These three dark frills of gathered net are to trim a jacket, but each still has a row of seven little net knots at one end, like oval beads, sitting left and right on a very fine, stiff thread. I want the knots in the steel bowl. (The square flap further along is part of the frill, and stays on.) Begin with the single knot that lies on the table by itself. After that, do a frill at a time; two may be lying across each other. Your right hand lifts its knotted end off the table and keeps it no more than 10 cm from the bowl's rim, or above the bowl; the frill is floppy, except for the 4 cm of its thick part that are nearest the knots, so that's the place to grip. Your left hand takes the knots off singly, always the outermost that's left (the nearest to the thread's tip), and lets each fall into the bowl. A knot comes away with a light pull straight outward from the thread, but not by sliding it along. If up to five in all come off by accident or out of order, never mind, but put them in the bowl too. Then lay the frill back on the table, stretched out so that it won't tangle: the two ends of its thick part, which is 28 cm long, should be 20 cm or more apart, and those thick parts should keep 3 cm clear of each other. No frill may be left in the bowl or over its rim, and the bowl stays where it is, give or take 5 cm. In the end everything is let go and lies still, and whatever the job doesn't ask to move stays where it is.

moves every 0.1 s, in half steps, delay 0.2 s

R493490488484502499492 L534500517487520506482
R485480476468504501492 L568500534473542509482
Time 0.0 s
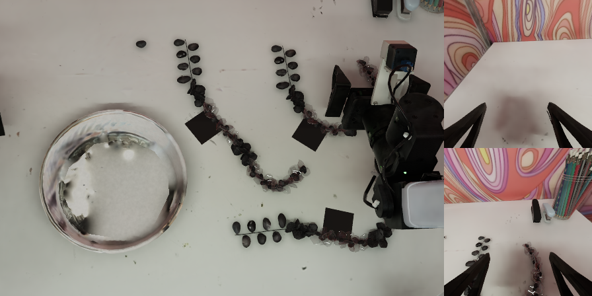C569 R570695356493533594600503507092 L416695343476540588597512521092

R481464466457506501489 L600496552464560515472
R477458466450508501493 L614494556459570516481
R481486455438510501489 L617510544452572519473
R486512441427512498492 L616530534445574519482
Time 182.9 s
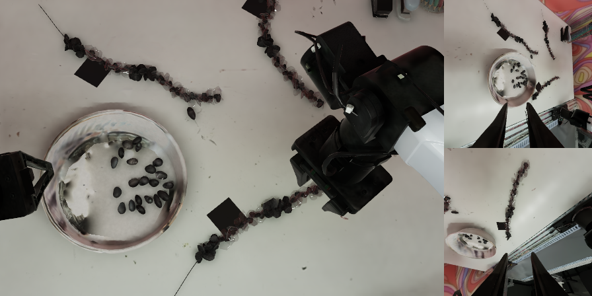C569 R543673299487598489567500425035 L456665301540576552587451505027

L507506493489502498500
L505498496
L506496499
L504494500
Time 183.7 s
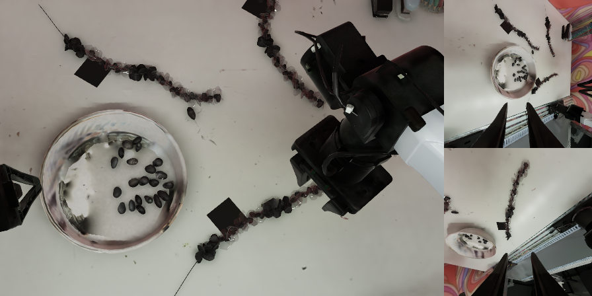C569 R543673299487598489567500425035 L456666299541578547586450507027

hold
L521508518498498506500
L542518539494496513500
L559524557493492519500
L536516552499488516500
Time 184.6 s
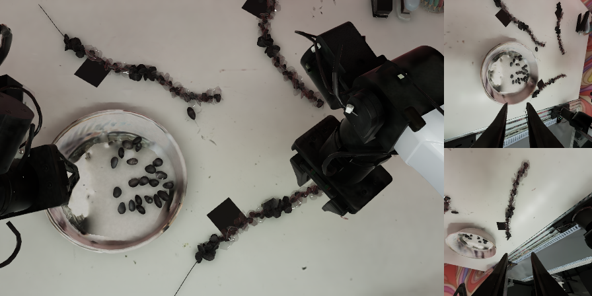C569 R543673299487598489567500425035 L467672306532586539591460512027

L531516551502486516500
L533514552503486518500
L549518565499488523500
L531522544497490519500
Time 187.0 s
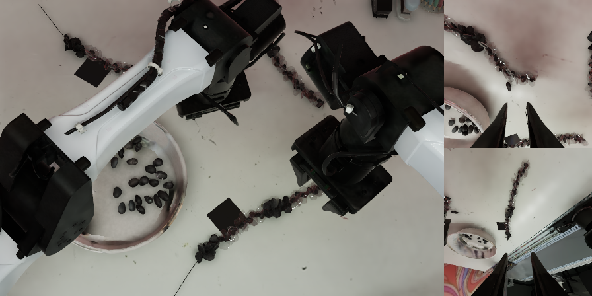C569 R543673299487598489567500425035 L507704341495599514596501530027

L485528505
L482530503
L481530500498500506500
L481530500498500506500
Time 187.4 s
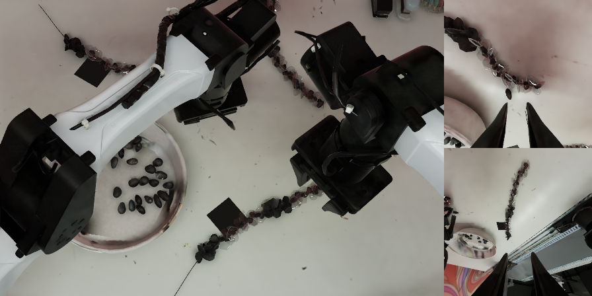C569 R543673299487598489567500425035 L508708342496599514595499530027

L480530501498500506500
L482526503498500506500
L480520501498500506500
L479518499497500508500
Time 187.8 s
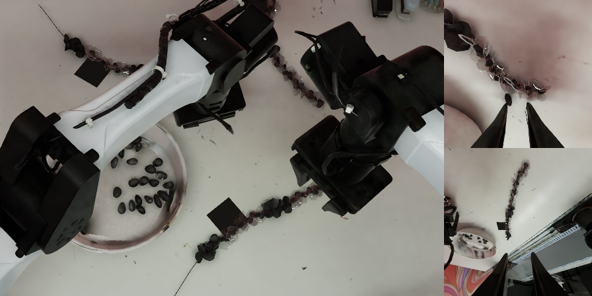C569 R543673299487598489567500425035 L508711343496599514595499530027

L478518498497500508500
L477516495496500509500
L477516495495500508500
L477516495495502508500
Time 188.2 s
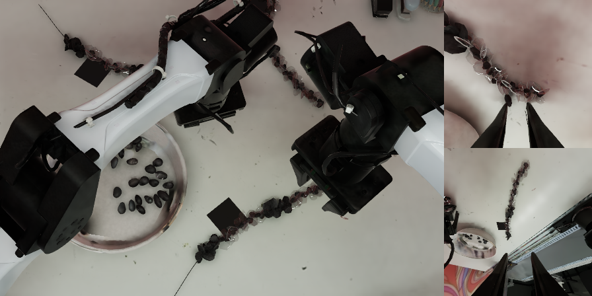C569 R543673299487598489567500425035 L508711343497599515595498530027

L479514496497502508500
L483512496497502508500
L488508497498502506500
L489508498
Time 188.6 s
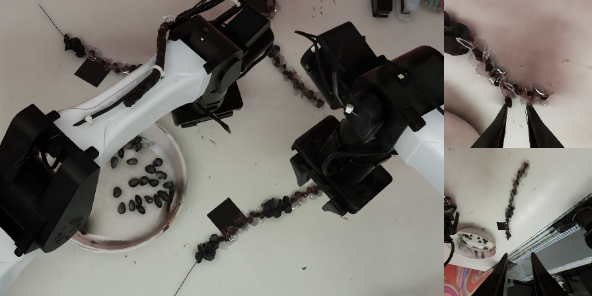C569 R543673299487598489567500425035 L507712343496599515595499530027

L491508496
L491506496
L492506497
L496502500
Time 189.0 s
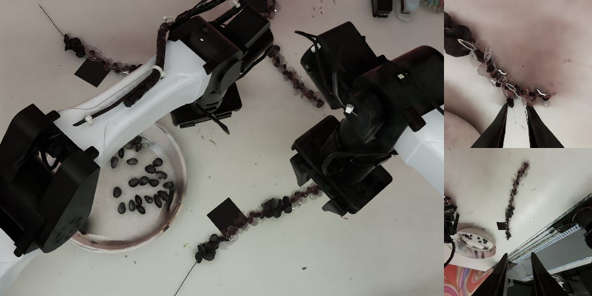C569 R543673299487598489567500425035 L506712343495599514596501529027

L497502498
L496504500
L496502500
L497502498
L497502498
L496502500
L497502498
L497502498
L498502499
L492504497
L488506497
L488510497499498502493
L489514495499498502493
L491514496497498501475
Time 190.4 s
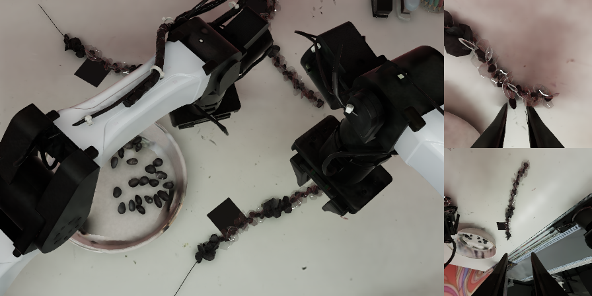C569 R543673299487598489567500425035 L505712343495599515596501529024

L493514496497500501479
L495514497497500501494
L498508496497500501495
L498508496496500500495
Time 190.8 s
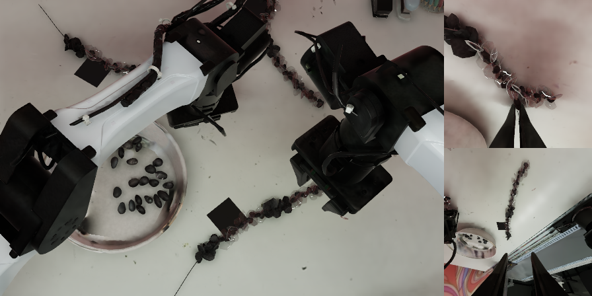C569 R543673299487598489567500425035 L505712343494599515595501530005

L498508496497500501495
L498486496
L498464496
L499432497
L513400506502500494495
L520414506504502491495
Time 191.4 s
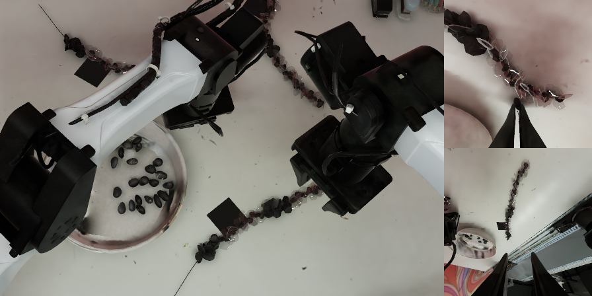C569 R543673299487598489567500425035 L502710342490599512595506530005

L517446499503502492495
L510484492
L514490497502502494495
L519490503504502491495
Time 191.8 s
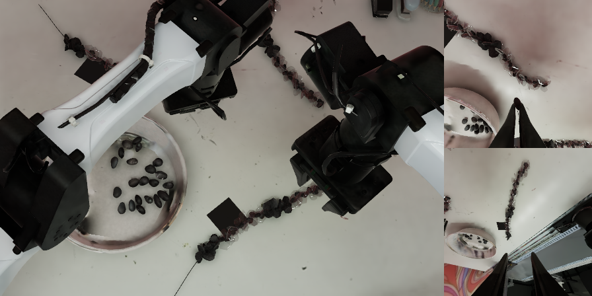C569 R543673299487598489567500425035 L502701342490599512595506530005

L523488505504502491495
L523486508506502490495
L522486507506502490495
L520488506504502491495
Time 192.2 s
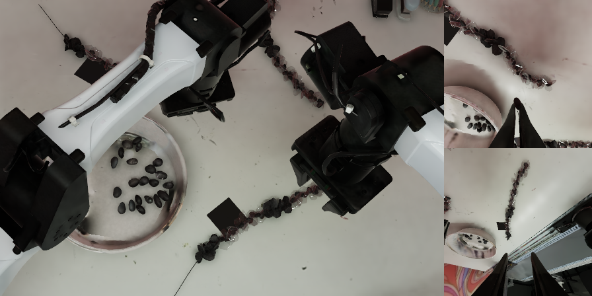C569 R543673299487598489567500425035 L502701342489599512595506530005

L516488501503500492495
L511490498
L507490500
L504490500
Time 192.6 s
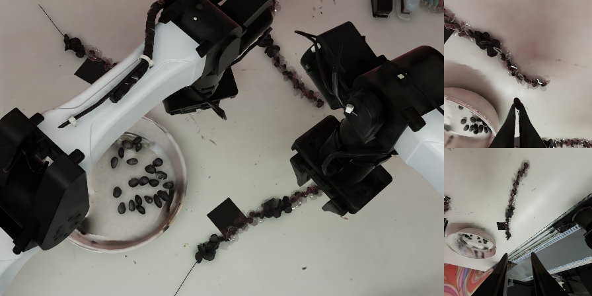C569 R543673299487598489567500425035 L503701343492599513595503530005

L500490500
L500490500
L500490500
L500490500
L500490500
L500492500
L500492500
L500494500
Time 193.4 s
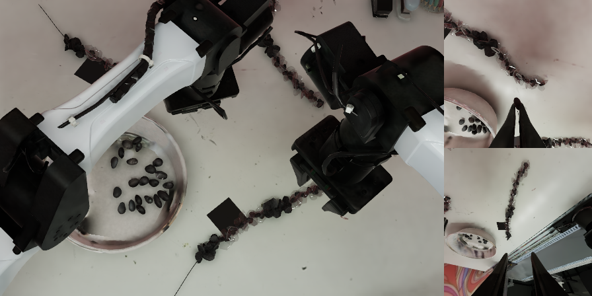C569 R543673299487598489567500425035 L504701343493599513595502530005

hold
hold
hold
hold
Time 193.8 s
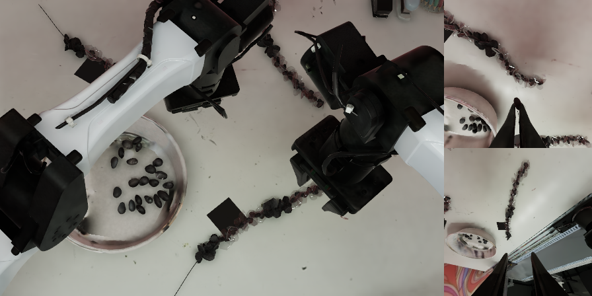C569 R543673299487598489567500425035 L504700343494599514595502530005

L493464493503510502495
L485426486508522503495
L467418467512528503495
L450428451517534504495
L450462451513532506495
L456490462516530505495
